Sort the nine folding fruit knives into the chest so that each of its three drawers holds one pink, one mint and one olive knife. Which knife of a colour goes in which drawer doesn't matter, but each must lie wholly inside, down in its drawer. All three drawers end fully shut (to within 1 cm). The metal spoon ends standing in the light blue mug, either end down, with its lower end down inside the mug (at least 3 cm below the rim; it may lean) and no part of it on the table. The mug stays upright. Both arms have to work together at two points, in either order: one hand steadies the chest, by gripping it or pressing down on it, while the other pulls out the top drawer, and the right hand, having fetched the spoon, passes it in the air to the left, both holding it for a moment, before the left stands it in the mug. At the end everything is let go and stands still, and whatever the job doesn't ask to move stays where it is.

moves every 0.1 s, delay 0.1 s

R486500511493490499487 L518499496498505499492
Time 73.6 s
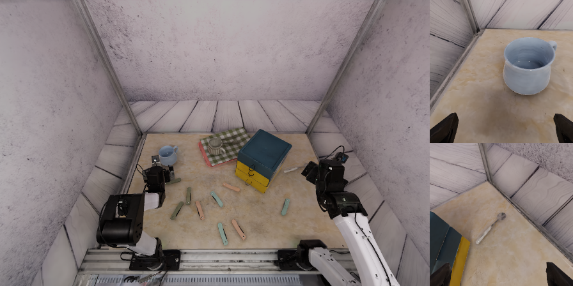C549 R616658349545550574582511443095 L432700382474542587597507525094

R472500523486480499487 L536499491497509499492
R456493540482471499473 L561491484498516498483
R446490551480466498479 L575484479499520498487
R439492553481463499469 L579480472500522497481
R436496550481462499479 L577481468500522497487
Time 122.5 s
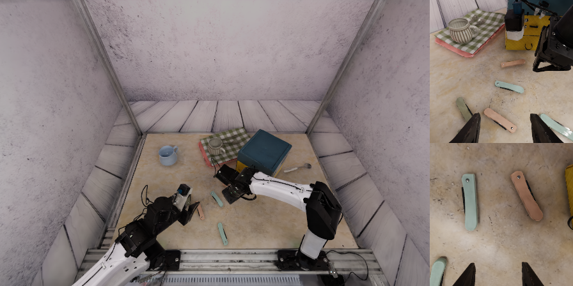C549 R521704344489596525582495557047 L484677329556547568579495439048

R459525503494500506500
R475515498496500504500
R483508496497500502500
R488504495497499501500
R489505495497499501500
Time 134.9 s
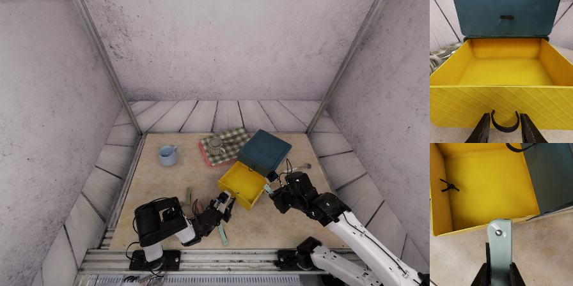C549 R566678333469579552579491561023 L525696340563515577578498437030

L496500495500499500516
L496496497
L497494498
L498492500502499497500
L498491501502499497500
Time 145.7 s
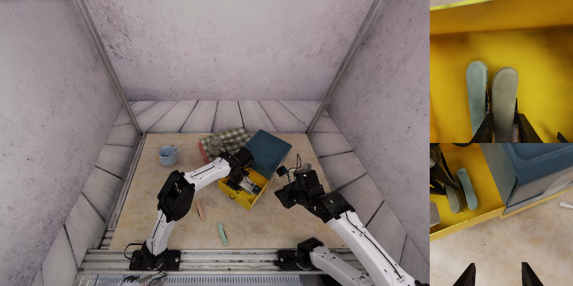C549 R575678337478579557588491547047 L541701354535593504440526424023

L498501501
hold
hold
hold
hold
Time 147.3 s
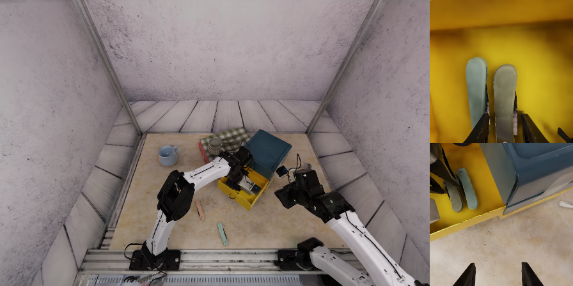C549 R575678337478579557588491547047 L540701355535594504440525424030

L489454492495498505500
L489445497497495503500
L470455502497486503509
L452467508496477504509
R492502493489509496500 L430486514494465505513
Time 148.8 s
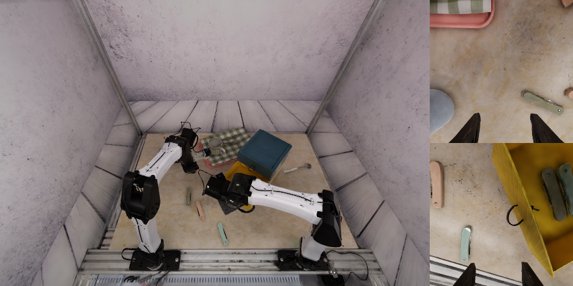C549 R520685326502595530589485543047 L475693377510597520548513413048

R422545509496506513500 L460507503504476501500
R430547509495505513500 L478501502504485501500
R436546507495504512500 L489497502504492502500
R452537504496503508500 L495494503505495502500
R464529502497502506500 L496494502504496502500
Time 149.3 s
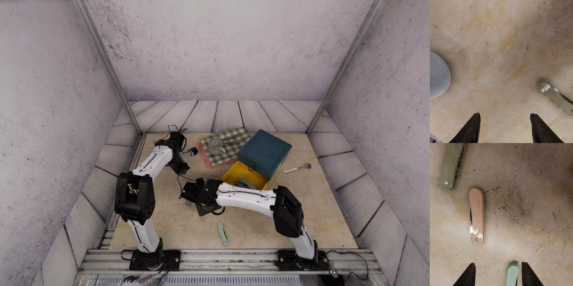C549 R496704330494597525593496537047 L463698378505598522566513426048

R477516500498501504500 L497494501504497502500
R486507498 L497494500504497502500
R490502498 L498495500503498501500
R492502498 L498497500
R493502498
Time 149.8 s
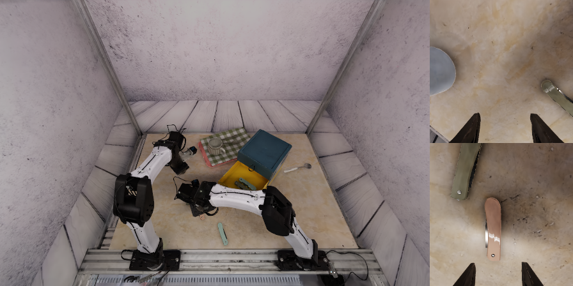C549 R490710331491597523593500536047 L462696378503597525568516429048

R494503498
R495503498
R498504497
R499503497
R500501498
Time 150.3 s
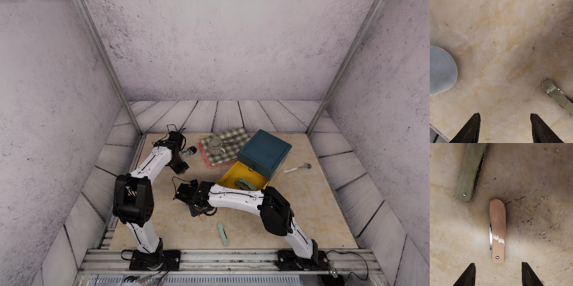C549 R489710331490597523593501536047 L462696378503597526569517429048

hold
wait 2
R494515505501499502500 L500490493497500501500
R487531510502499503500 L499479487493500501500
R491542511501499501500 L499463492496500501500
R501547508499499497500 L500452499500500500500
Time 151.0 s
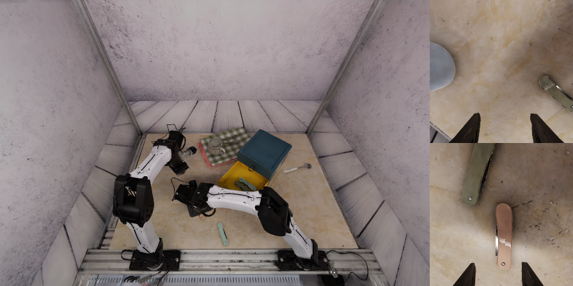C549 R486714332488596524593503536047 L461693377502597523569515429048

R506536504499499497500 L500459501501500500500
R504521505 L500468500501500500500
R503512506 L499483497
R503511505 L499492496
R507514503 L499497497
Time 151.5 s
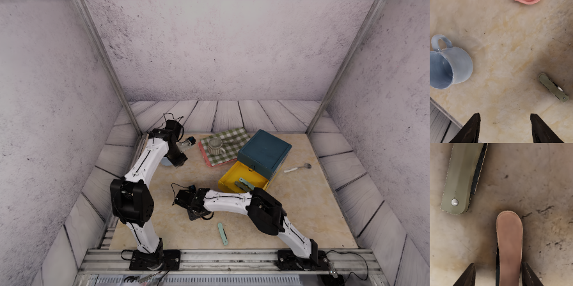C549 R485724332489597523593502536047 L462680379503596527569517429048

R509516502 L500497499
R511518501 L500496500
R513522501 L500496501
R513522501499500497460 L500498501
R512522501499500496460
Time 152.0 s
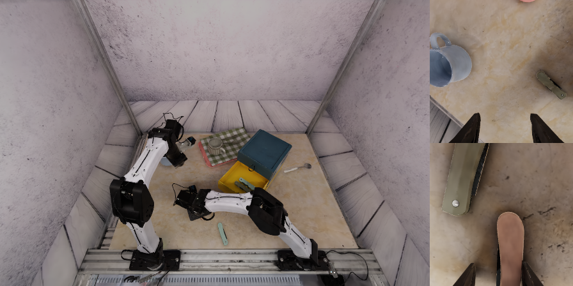C549 R486724332488596525593503536038 L462679378503597526569517429048

R509520499498499497473
R510520500497499497479
R509520498497499497479
R509520498497499497479
R509520498498499497490
R509520498498499497490
R509520498498499497490
R509520498497499497490
R514504497496499494490
R519487496495499490490
R516466497495499491490
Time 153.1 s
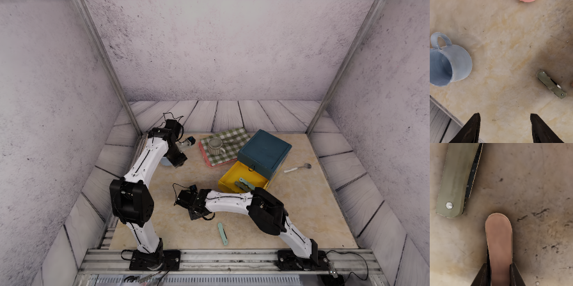C549 R486724332489596525593501536023 L461678378503597526569517429048

R511446500497499494490
R503444503499499499490
R502449504501499501490
R506466503
R508477502
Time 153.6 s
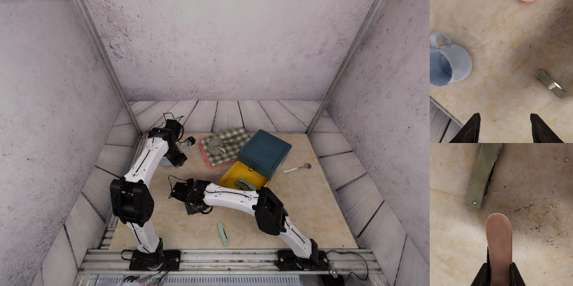C549 R485709333490597523593501536023 L461679378503597526569517429048

R509484501
R507485502
R505484503
R504484503
R503484504
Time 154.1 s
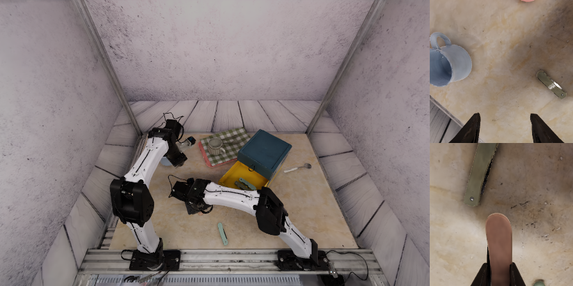C549 R486708332492597522593499537023 L461679378503597526569517429048

R502486504
R502492503
R501498502
R500502501
R500503500
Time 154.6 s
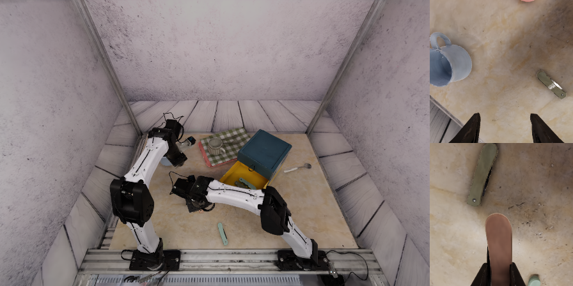C549 R487704333490597523593501537023 L461679378503597526569517429048

R500503500
R500503500
R500503500
R500503500
R500503500
R500503500
R500503500
R500502500
R500502500
R500502500
R500503500
R500502500
R500502500
R509491504498495500490
R517480508497489500490
R532462515497486503490
R542442520497484506490
R549430519498481509490
R551430515499478510490
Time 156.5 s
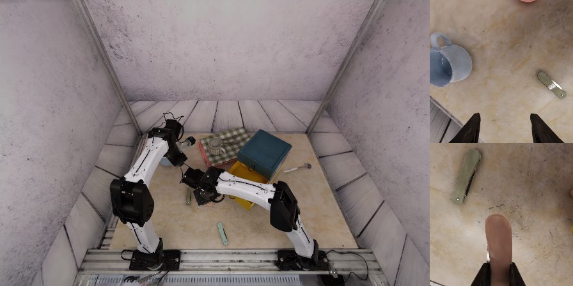C549 R499692341486597521588503547022 L461679378503597526569517429048

R557447508498473507490
R561463504497469505490
R559487505497468504490
R555503507497469504490
R538522507498476504490
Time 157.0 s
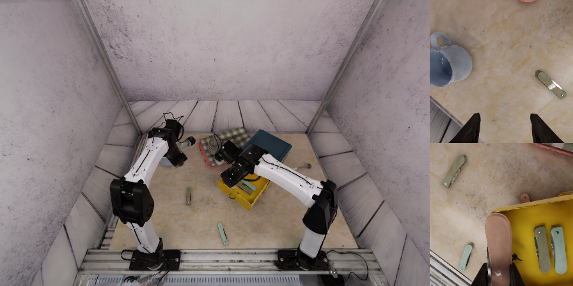C549 R526679349476596515574507567022 L461679378503597526569517429048

R520533509500483506490
R504541504500488507490
R495543499500492507490
R492533495500494507490
R494525495499496506490
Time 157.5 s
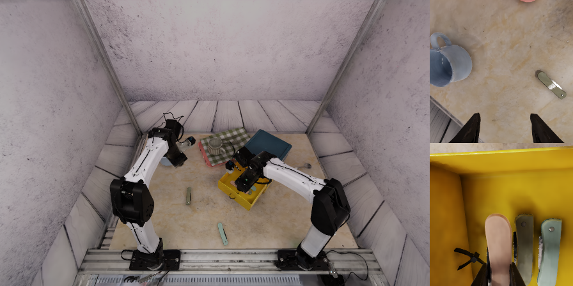C549 R536697349478597507566509575022 L461679378503597526569517429048

R493513497500497506490
R493507499500498506490
R492501500500498506490
R493499499499498505490
R494498498499498505490
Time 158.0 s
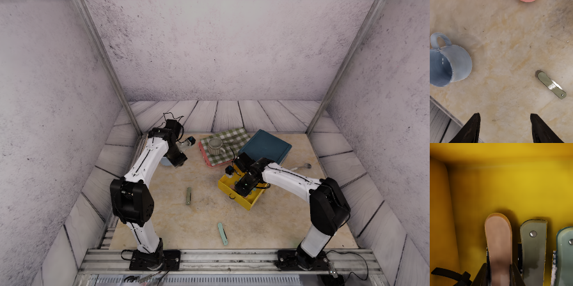C549 R536703348476597508565509576022 L461679378503597526569517429048

R495498497498498504490
R495499497498498504490
R495498497498498504490
R496498497498499504490
R497499498499499503490
